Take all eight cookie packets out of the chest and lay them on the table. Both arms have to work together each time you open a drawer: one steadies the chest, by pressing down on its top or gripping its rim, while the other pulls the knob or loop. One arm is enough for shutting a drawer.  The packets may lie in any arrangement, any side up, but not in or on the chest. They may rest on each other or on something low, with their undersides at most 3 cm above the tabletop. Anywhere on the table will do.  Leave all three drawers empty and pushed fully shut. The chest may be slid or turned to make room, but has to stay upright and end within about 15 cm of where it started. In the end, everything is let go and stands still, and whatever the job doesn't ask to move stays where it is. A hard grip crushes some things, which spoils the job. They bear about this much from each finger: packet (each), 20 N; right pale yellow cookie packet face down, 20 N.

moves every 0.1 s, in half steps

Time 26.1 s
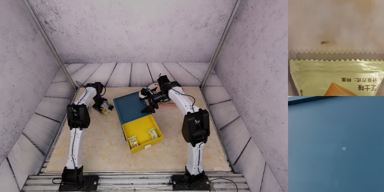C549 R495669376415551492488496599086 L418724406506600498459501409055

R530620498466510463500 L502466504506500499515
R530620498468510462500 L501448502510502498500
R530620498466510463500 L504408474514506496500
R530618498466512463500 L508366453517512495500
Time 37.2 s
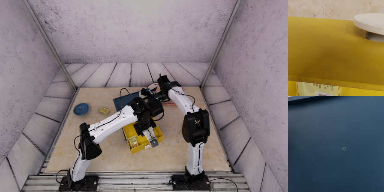C549 R495669376415551492488496599086 L503679335512599501411511456015

R530620498466510463500 L478430534510486483500
R530620498466510463500 L487448515508492488500
R530620498466510463500 L492464501505496491500
R530620498466510463500 L492474497502498495500
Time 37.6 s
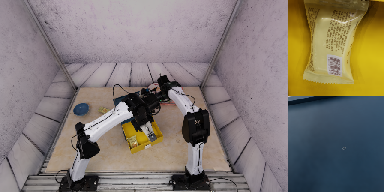C549 R495669376415551492488496599086 L502674339517598504413517453015

R530620498466510463500 L490476498502498495500
R530620498466510463500 L491474495502498495500
R530620498466510463500 L492474497502498495500
R529620496466510463500 L492478497
R529620496466510463500 L493480499
R530618498466512463500 L495482498
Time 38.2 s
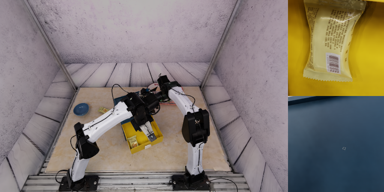C549 R495669376415551492488496599086 L501673338518598504413517453015

R530618498466512463500 L495484498
R530620498466510463500 L496488500
R530620498466510463500
R529620496466510463500
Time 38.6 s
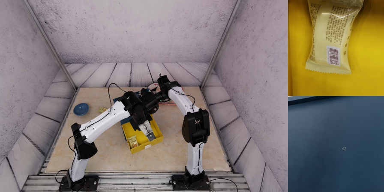C549 R495669376415551492488496599086 L500671338519598505414519453015

R529620496466510463500 L502506499
R530620498466512463500 L504504498
R530620498466510463500 L504504498
R530620498466510463500 L504504498
R530620498466510463500 L504504498
R530618498466510463500 L504504498
R530618498466510463500 L502504499
R530620498468512462500 L502504499
R530620498466510463500 L504504498
R530620498466510463500 L502504499
R529620496466510463500 L502504499
R530620498466510463500 L503504501
R530618498466510463500 L513512490499504503540
R530620498466512463500 L523518479497508503540
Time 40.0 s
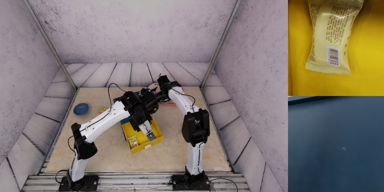C549 R495669376415551492488496599086 L501671338519598505414519453043

R530620498466512463500 L536534469496510506525
R529620496466510463500 L545548458493514510500
R530620498466510463500 L537558470492510512500
R530620498466512463500 L525560487492506512500
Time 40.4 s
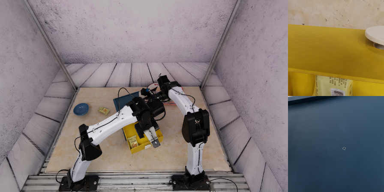C549 R495669376415551492488496599086 L507677332515599501410514459057

R530620498466510463500 L511550500494502511500
R530620498466510463500 L504538505497500508500
R530620498466510463500 L502532504497500508500
R530620498466510463500 L502534504497500508500
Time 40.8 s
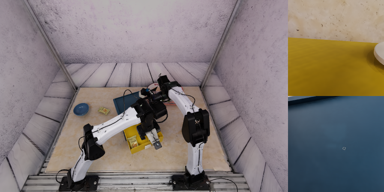C549 R495669376415551492488496599086 L508681332513599499410511459057

R530618498466512463500 L499538503496500511500
R530620498466510463500 L499540503496500511500
R530620498466510463500 L499532503497500508500
R529620496466510463500 L496524502497500508500
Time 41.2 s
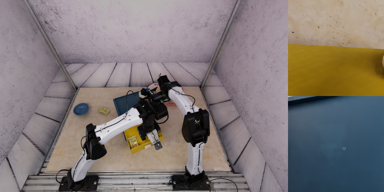C549 R495669376415551492488496599086 L508684332510599498409508459057

R529620496466510463500 L496520502498500505500
R530620498466510463500 L496520502498500505500
R530620498466510463500 L496518502498500505500
R530620498466510463500 L496518502498500505500
R530620498466510463500 L496518502
R530620498466510463500 L496516502
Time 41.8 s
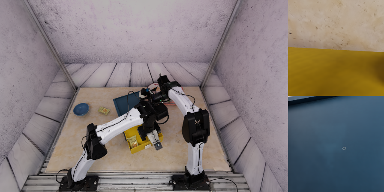C549 R495669376415551492488496599086 L508685332509600497409507459057

R529618496466510463500 L496510502
R530620498466512463500
R530620498466512463500
R529620496466510463500 L499500503500500500495
R530620498466510463500 L498498501500500500495
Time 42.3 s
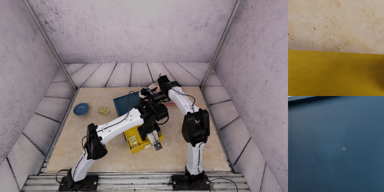C549 R495669376415551492488496599086 L508686332508600497409506459055

R530620498466510463500 L501498502502500499495
R530620498466510463500 L501498502502500499495
R530620498466510463500 L500498500500500500495
R530620498466512463500 L499498503500500500495
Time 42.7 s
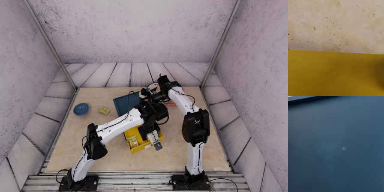C549 R495669376415551492488496599086 L508686332508600497409506459048

R530620498466510463500 L500498500500500500495
R530620498466510463500 L501498502502500499495
R530620498466510463500 L501498502502500499495
R529618496466510463500 L499498503500500500495
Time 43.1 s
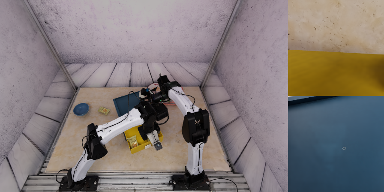C549 R495669376415551492488496599086 L508686332508600497409506459041

R530618498466510463500 L498498501500500500495
R530620498466512463500
R530620498466510463500
R530620498466512463500
R530620498466510463500 L491478504503498497500
R530620498466510463500 L484458507505496491500
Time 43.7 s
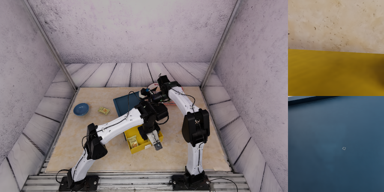C549 R495669376415551492488496599086 L508686332508600497409506458038

R530618498468510462500 L485406511516496476500
R530620498466510463500 L488354512524496461500
R530620498466512463500 L457334506528490455500
R530620498466512463500 L424342501529484457500
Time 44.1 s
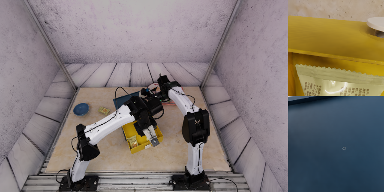C549 R495669376415551492488496599086 L503671333521598504412521456038

R530618498466510463500 L372398493519476474500
R530620498466510463500 L347446491511470486500
R530620498466512463500 L343488497508466494500
R530618498466510463500 L348504503508464494500
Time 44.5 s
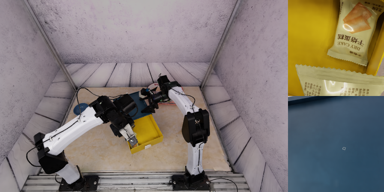C549 R495669376415551492488496599086 L476665330523597510421524444038

R529620496466510463500 L363522521512462493500
R529620496466510463500 L371538535516458491500
R530620498466512463500 L383562547515456494500
R530620498466512463500 L391580555515456495500
